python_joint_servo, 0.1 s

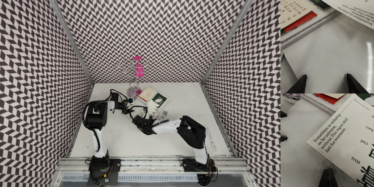R joints 61 116 70 -13 43 48, 319 36 48, 77 0 -64, 0 -100 1, 0. L joints -4 120 69 -12 52 64, 424 145 27, 22 -80 -55, -97 -21 -9, 63. Camera -108 61 881, 63 1 -78, 0 -100 -1
right.servo_j([1.061, 2.023, 1.230, -0.229, 0.751, 0.837])
right.gripper.move(0.000)
left.servo_j([-0.066, 2.099, 1.207, -0.208, 0.906, 1.121])
left.gripper.move(0.063)

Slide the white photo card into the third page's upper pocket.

right.servo_j([1.056, 2.021, 1.223, -0.215, 0.747, 0.822])
left.servo_j([-0.071, 2.111, 1.203, -0.225, 0.859, 1.115])
left.gripper.move(0.065)
